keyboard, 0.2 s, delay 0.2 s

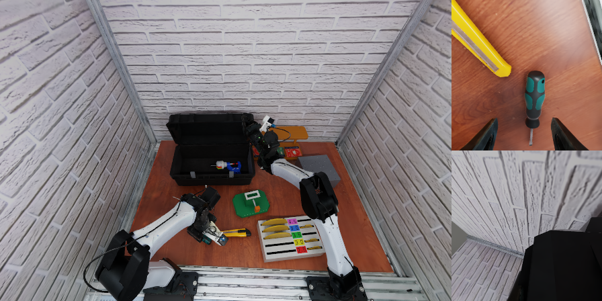R 75 584 699, -47 -30 83, -2 94 33, 7. L -103 823 271, 2 100 1, -57 2 -82, 56. Camera 894, -1 76 65, 100 2 0

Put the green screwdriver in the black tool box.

R> x1 L> d1
